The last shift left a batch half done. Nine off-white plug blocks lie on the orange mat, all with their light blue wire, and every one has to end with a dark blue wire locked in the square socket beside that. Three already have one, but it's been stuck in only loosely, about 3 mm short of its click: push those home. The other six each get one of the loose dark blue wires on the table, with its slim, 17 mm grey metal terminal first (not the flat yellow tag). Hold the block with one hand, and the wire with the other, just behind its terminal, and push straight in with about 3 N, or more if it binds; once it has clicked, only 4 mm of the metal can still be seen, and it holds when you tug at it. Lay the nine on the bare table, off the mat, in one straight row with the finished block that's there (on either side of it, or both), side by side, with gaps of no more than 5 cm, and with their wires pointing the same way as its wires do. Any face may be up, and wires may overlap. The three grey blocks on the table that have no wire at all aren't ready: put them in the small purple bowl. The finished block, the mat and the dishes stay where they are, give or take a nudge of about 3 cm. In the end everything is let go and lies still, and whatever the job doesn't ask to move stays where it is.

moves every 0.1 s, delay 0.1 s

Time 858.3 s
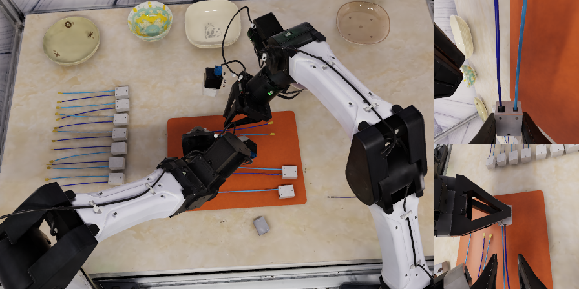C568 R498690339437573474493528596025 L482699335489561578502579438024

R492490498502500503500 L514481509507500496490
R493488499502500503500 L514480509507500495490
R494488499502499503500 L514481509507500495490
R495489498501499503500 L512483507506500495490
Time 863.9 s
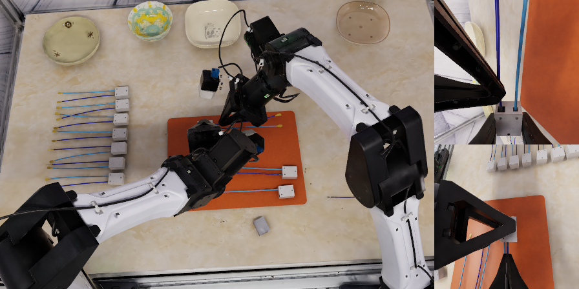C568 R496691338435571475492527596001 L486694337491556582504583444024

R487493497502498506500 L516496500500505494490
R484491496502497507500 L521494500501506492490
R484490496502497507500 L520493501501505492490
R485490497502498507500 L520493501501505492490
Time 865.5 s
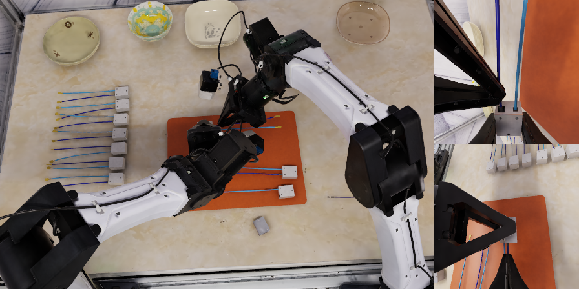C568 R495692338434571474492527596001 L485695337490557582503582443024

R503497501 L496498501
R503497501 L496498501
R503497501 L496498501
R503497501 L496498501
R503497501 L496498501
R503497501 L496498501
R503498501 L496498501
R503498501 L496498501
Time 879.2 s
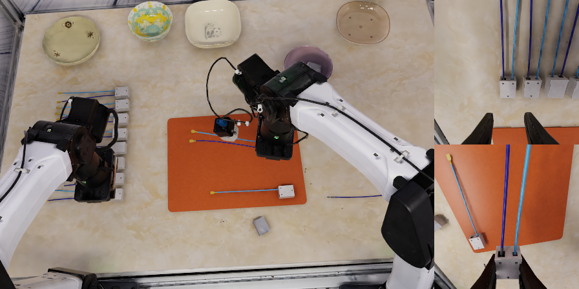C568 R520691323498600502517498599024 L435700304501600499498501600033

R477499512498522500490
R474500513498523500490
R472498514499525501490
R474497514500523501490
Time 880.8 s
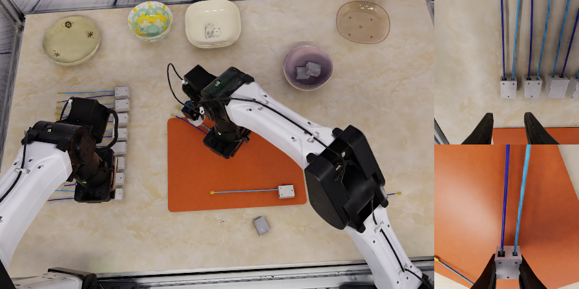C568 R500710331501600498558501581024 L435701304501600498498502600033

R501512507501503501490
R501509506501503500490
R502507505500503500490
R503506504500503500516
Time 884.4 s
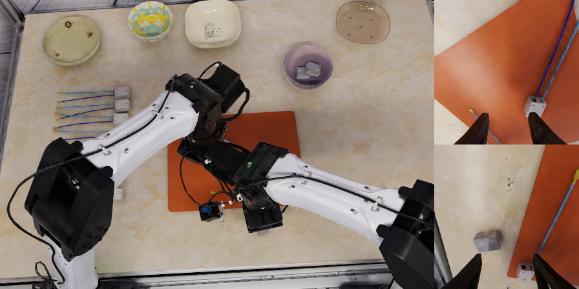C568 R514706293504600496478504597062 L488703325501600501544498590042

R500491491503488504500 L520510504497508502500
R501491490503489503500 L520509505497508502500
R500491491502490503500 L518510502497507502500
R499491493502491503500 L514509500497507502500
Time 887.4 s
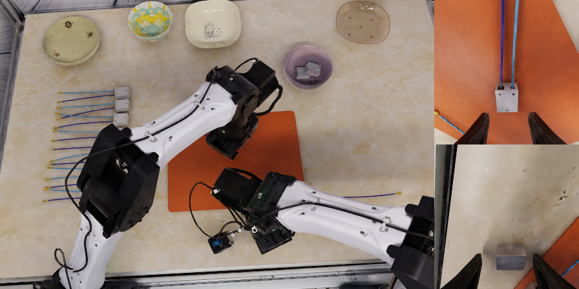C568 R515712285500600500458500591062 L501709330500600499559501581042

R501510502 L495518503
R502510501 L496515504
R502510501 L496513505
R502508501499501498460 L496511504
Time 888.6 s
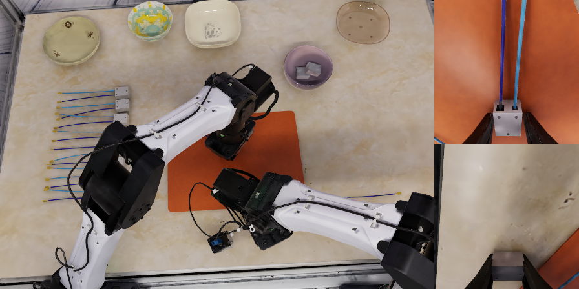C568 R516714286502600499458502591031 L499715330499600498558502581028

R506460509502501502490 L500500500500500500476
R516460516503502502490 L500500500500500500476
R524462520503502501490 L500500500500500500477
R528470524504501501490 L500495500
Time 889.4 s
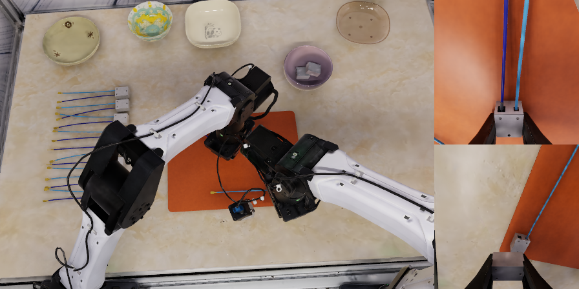C568 R528700298501600502465498594031 L499715330499600498558502581024

R525491523506498502490 L501472501
R529490529507499502490 L501467501
R521490524507499502490 L500471500
R513489528508498502490 L498463498500503500490
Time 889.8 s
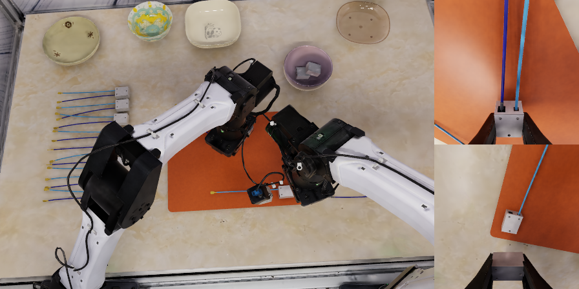C568 R537700306501600504468496595031 L500711331500600498558502581024

R509489534508499503490 L498453497500506500490
R510487542509500503490 L499441498501508499490
R507488538508501503490 L497449497500507500490
R504490539508500503490 L494454494500510501490
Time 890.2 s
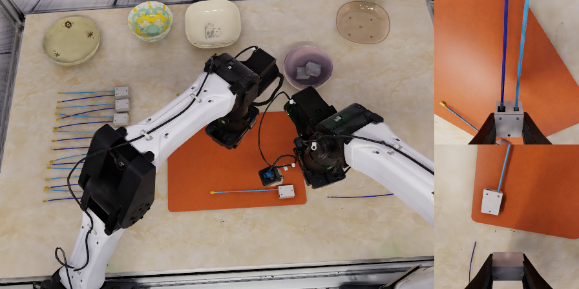C568 R541698315499600509470491595031 L501701332501600499562500579024

R503491541508500502490 L491457493501512502490
R503490548509501503490 L492455494502514502490
R502490539508501503490 L493461495502512501490
R501489539509502503490 L492471496504513502490
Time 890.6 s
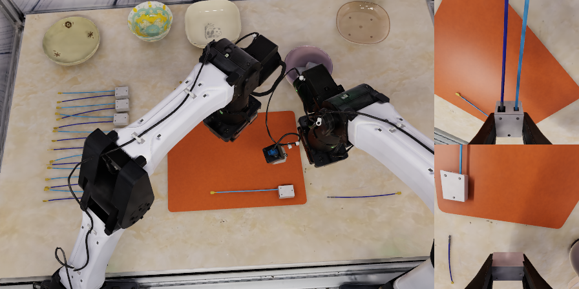C568 R544698326498599513473487595031 L501692332501600500569500572024

R500488541509502503490 L490482496505514503490
R500487549510503503490 L491485497507516503490
R500488540509503503490 L494482498508513501490
R498487539510504504490 L498479502510514499490
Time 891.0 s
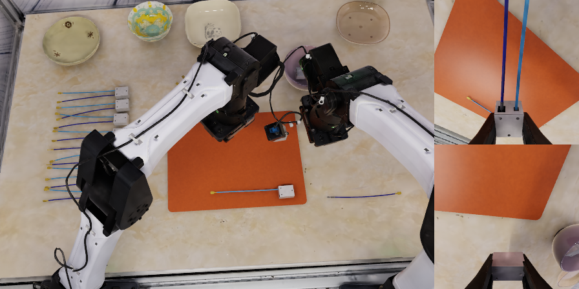C568 R545696337497598519477481595031 L498692331496600499577503563024

R497486541511504504490 L500479504511516498490
R496484550513506505490 L500481504512518499490
R496486542512505505490 L501481503511514498490
R496486542511505505490 L502481504511515499490
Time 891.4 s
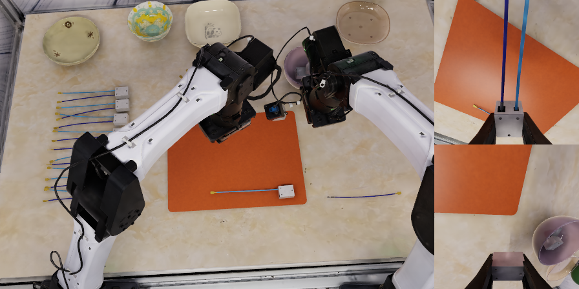C568 R544695348495596527481473594031 L496692331495600504585502553024

R496487544510506505490 L503480504512516499490
R495487553511506506490 L502481504512518499490
R496489542509505505490 L502481503511514499490
R496492540507504504490 L503480505511514499490
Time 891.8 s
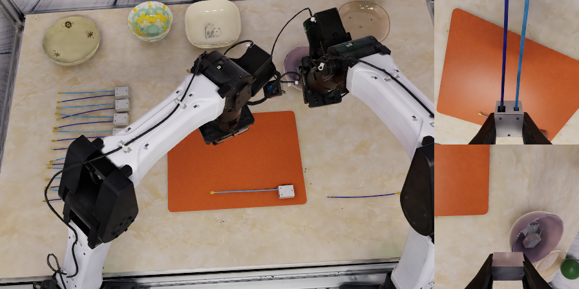C568 R544694360494594533485466593031 L495693331495599509591501541024

R495494542505503504490 L503480506512515500490
R495497549505502504490 L502482505512517501490
R497498535503502503490 L502481504511514500490
R498512523 L503480505512515500490
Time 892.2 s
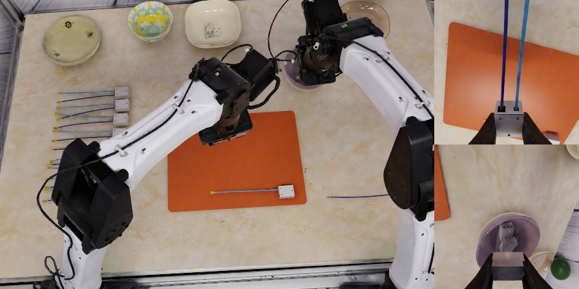C568 R543694374493592538489461592031 L494693332494599515596502529024

R496522516 L503480506513516500490
R495530518 L502480505513518501490
R495527518503500502490 L502480506514521502490
R496518515505500503490 L502480507516524503490
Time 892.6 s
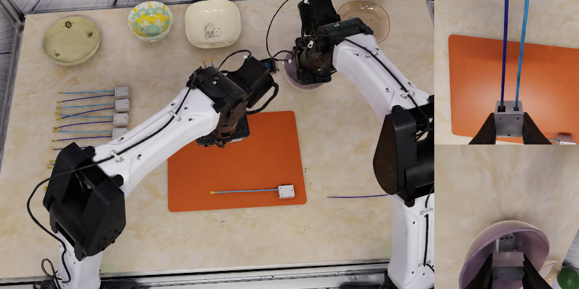C568 R543703377494594535489465593031 L493694332493598520599504515024

R496504513505500503490 L502481508517525505490
R496499510505500503490 L503481509517526506490
R494497507504499502490 L504480511518527506490
R494497506503499502490 L503480511518527507490
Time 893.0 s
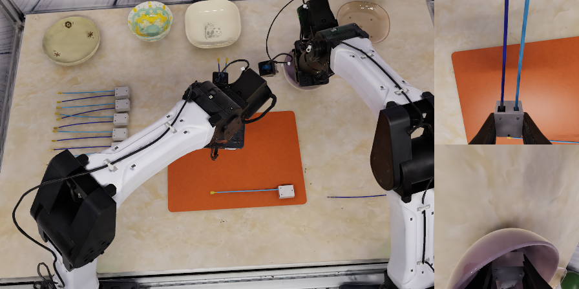C568 R544707379493593536490463592032 L491695332492595530599511493024

R495497505503499502516 L503479511518526507490
R495497505503499502516 L505478512518526508490
R495482505502499502514 L506479512517525508490
R497469501 L506479511517523508490
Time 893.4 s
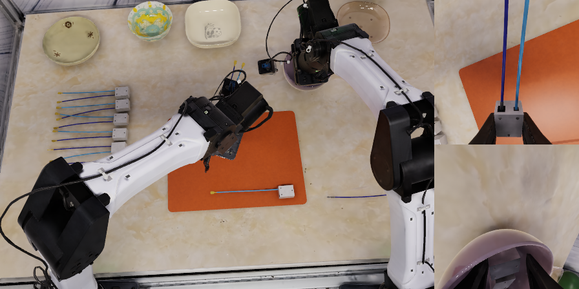C568 R543706381492592539490461591046 L489697332490591540592523470024

R497465500 L506478510515518506490
R495459496499500502500 L506477510515517505490
R493457490496500503500 L506476510515517505490
R492456487495500504500 L505477509514516505490
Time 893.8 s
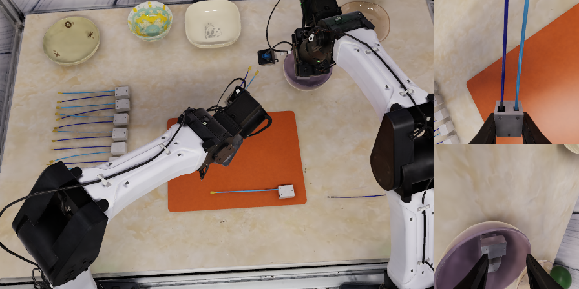C568 R542698382491592539490460591046 L488698333489587548582535455024

R482464479491500508500 L506477509515517507490
R473481468485500512500 L506478510516519508490
R475495468485500510500 L507477509514515505490
R469501465483500512500 L506477509514516506490
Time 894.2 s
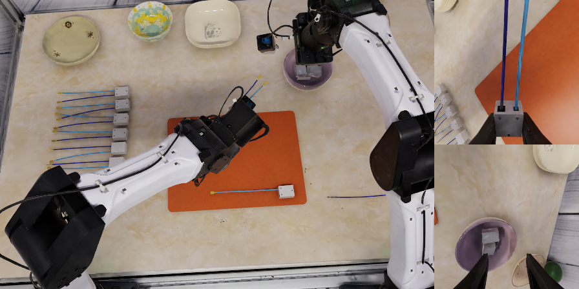C568 R538685379483592535492463593046 L487699333488583554569546445024

R466501463482500514500 L507475511516516507490
R472499471485500512500 L507476508514514505490
R469495470485500513478 L508476509515514507490
R466493469484500514478 L508476510515516508490
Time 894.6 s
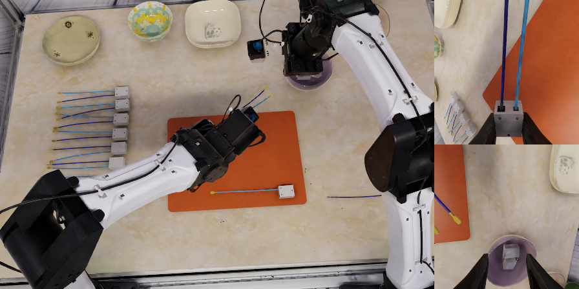C568 R531686370473594521494477597041 L486699334488579561555556438024

R471495473486501512488 L507476509514513506490
R468494469485500513500 L507476508514514507490
R466494466483500515500 L508475509515515508490
R472494472485501512500 L508475508514512506490
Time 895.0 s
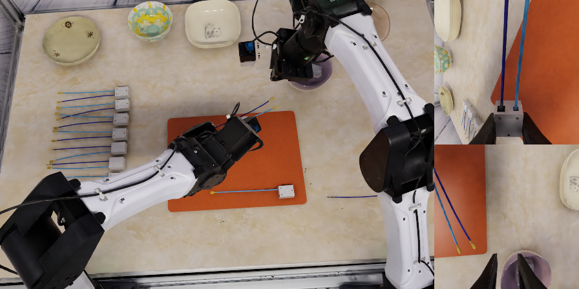C568 R523685363463592510495488599025 L485700335488574566538565435024

R469494469484500513500 L508475509515513507490
R466493466482500514500 L508475510516514509490
R471494471485500512500 L508475508514511506490
R468494468483500513500 L509475508514512508490
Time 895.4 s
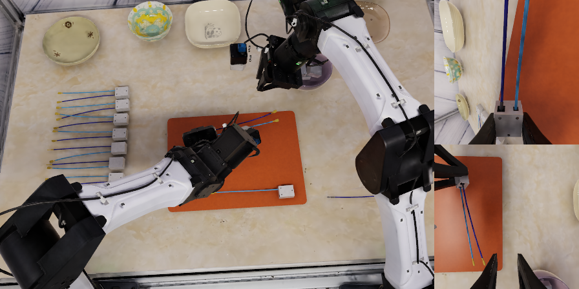C568 R515683356452588499495499600025 L484701335488568572520573434024

R466495465481500514500 L509474509515512509490
R472495470484500512500 L508475508514510506490
R471493469483500512500 L509474507512507502490
R471490470484500512500 L511472507510504497490
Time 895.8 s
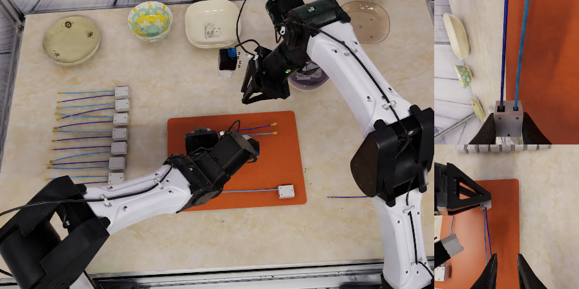C568 R507683349443581487494512599025 L483702335487563577503577437024

R472489471485500512500 L511472507509502495490
R476496475488500509500 L510474505508501494490
R481500482492501507500 L509475505508500494490
R485499489497501505500 L508479504506500495490
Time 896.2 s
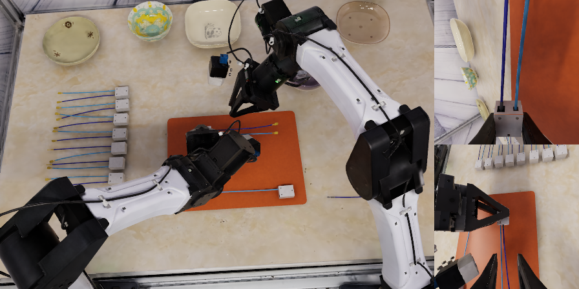C568 R501685342438574476492525597025 L484699336489560579501580440024

R488495493499501504500 L506487503504500496490
R488489495502501504500 L503495502
R489487495502501504500 L502498501
R490488493501500504500 L502499500
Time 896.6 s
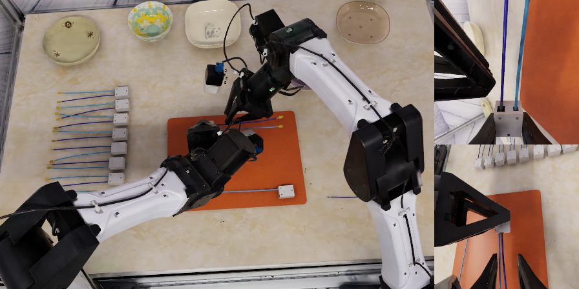C568 R499691340437573474492528596025 L485695337491557582503582444024

R490486494502500504500
R490484494502500504500
R492483494501500503500
R493480495502500503500
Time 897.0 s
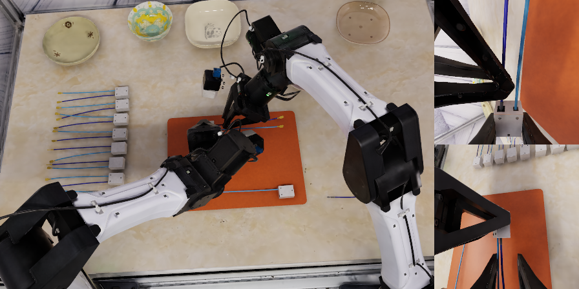C568 R497693339437573474492528596024 L486695337491556582503583444024

R494479496502501503500
R495479496501501503500
R496479495501500503500
R496479494501500503500
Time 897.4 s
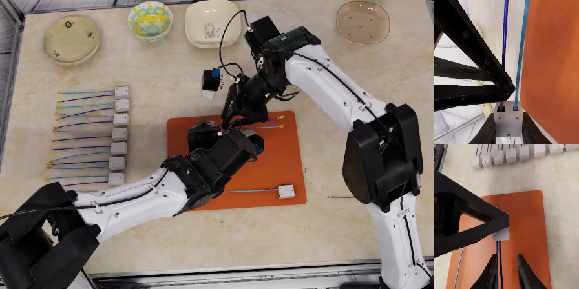C568 R497693340436573475493527596024 L486695337491556582503583444024

R496480495
R497486495
R499495497
R501502498
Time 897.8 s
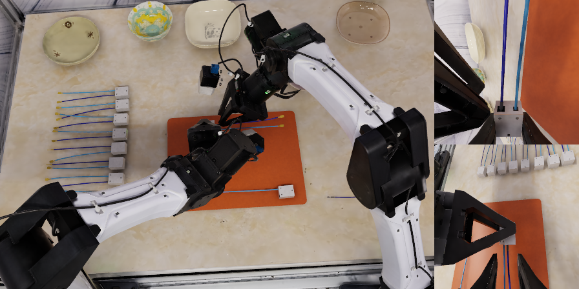C568 R495687339434571476492524597024 L486695337491556582504583444024

R501504500
R501504501
R501504501
R500504501
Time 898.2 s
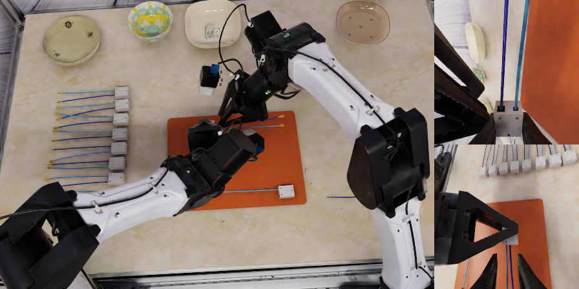C568 R496687338434571475492526596024 L486695337491556582504583444024

R500504501
R500504501
R500504501
R500504501
R500503501
R502505502
R503508503
R503510502
R502513501
R501515499
R501515499
R501512500
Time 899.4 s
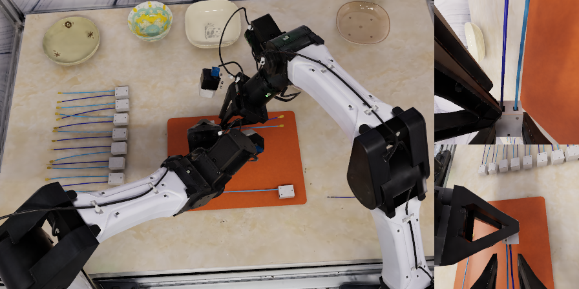C568 R496689337435571475492527596024 L486695337491556582504583444024

R501507501
R501503502
R501503501
R501503501
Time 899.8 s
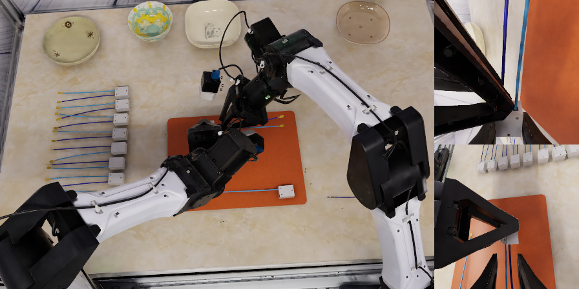C568 R496691337435571475492527596024 L486695337491556582504583444024

R501503500
R501502501
hold
hold
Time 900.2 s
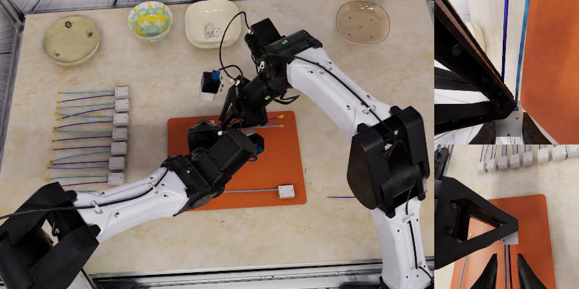C568 R496692337435571475492527596024 L486695337491556582504583444024

hold
R500501500500500500476
R500501500500500500476
R500501500500500500492
hold
